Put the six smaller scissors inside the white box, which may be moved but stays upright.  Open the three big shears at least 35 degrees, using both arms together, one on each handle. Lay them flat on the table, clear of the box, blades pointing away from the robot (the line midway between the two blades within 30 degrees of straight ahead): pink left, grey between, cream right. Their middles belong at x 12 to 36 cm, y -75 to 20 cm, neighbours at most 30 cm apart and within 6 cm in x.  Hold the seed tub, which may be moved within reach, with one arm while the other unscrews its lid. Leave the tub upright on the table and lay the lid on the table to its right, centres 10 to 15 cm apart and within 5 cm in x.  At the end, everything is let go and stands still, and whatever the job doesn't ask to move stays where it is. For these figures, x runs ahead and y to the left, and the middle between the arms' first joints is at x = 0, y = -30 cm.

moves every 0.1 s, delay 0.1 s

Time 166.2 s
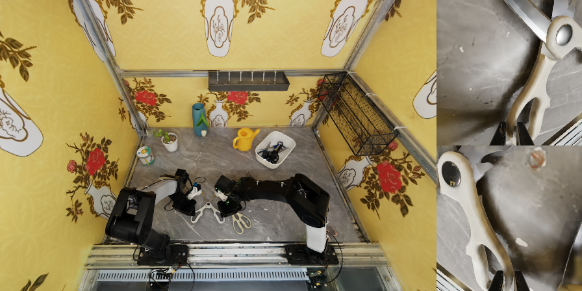C551 R506720319469593479583537541009 L471721320536591480578459453008

L502499501
L502499501
L502499501
L502500501
L502499501
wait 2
R501501499500500499514 L501500501501500500514
R501501499500500499511 L501500501501500500511
R501501499500500499508 L500500501501501500509
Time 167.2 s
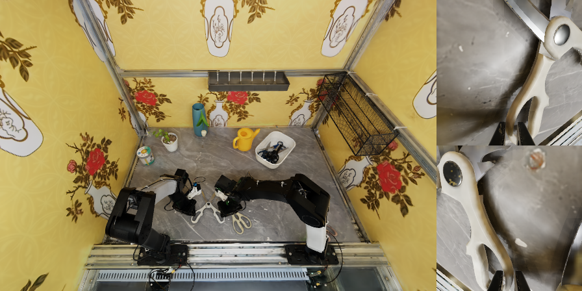C551 R506720319469593479583537541015 L472721320538590480579457455014

L498502499501502501500
R499499502 L497503498501503502500
R498499502 L496503498501503502500
R498493502 L497497499501503502500
R497487501 L497492499501502502500
R496482502 L498487499
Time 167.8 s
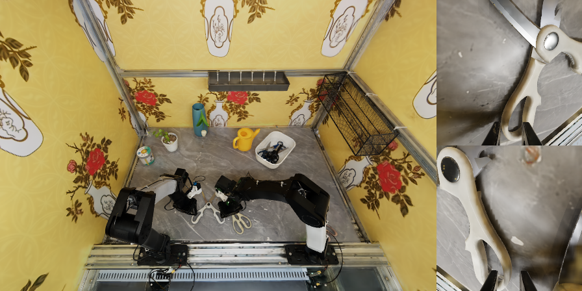C551 R507721319471593479584536541019 L473720320539590481578457455019

R494476503 L498483500
R496462506502501503500 L496475500
R500451506502501503500 L494468499499502502500
R515452505502500503500 L504468496499499502500
R527457503502498504500 L513471491498496503500
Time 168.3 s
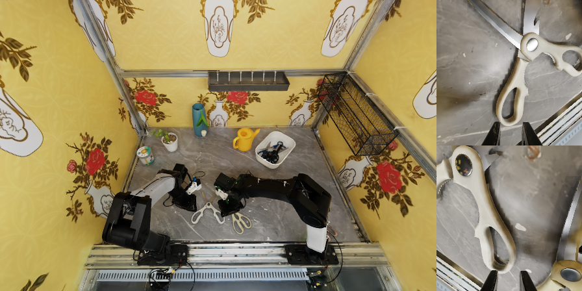C551 R507715319472594478584535541019 L473712323539590483578457454019

R540467502501497503500 L521475486497493503500
R547481498500496501500 L529482485496490503500
R548489494499495501500 L534488488497486502500
R546492492499494502500 L538493490497484502500
R532491493499495503500 L529496496499485501500
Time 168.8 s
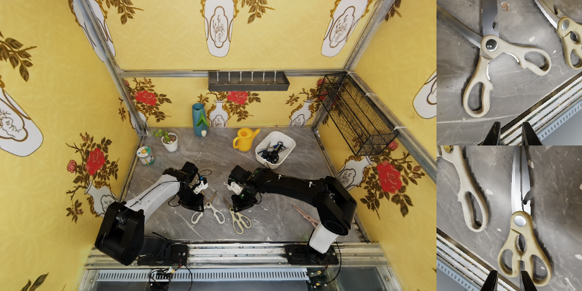C551 R523707320473594479584534542019 L484704318538591484581458459019

R530490494500494504500 L530497499500484501500
R532491494500494505500 L533496500501483501500
R541492494500494504500 L540496498502483501500
R530491495500495504500 L531496501502486500500
R514491495500495504500 L532494504503484500500
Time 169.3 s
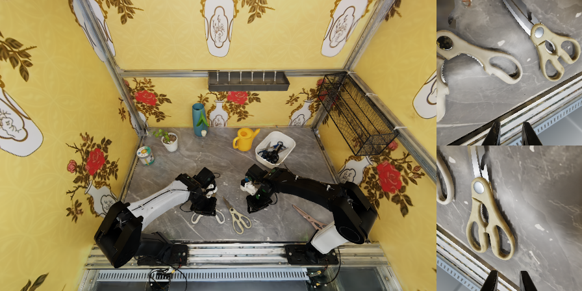C551 R539706320473594478583534545019 L497703313539591486586459470019

R502492494500496504500 L536494505503483500500
R499494494500497504500 L541494502503484500500
R498493495500498504500 L533497504502486500500
R497493496500499504500 L527498507502486500500
R497493497500500504500 L524497506503488500500
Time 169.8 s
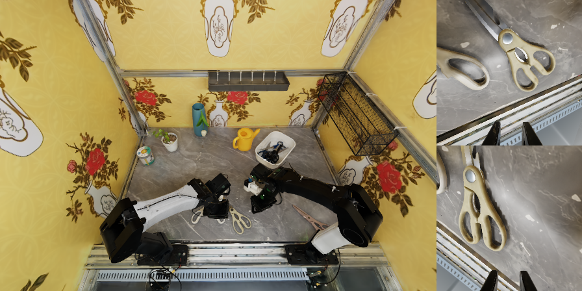C551 R541706319473594478581535548019 L509702311540591491589459482019

R498496497 L523497506503489500500
R499499498 L522497504503491500500
L518498506503492500500
L516498506503493500500
L514498505503494500500
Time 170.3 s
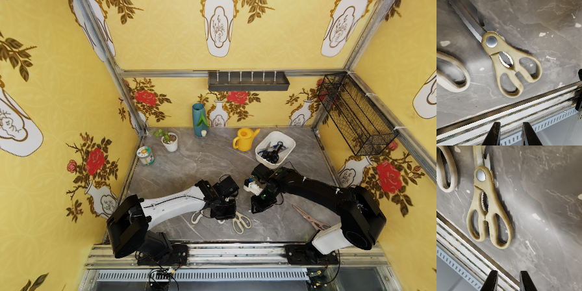C551 R541704319470593477579537548019 L516702310540591494591459491019

L514498505504495500500
L514498505504495500500
L513498505504495500500
L510499505503496500500
L507499505503497500500
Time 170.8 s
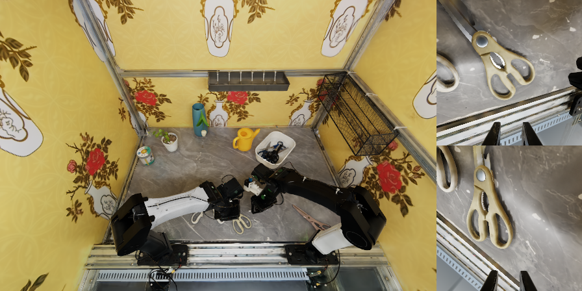C551 R541704319470593477579538548019 L520701310540592496591460495019

L505499506503498500500
L505499506503499500500
L505499505503499500500
L505499505503499500500
L504500504503499500500
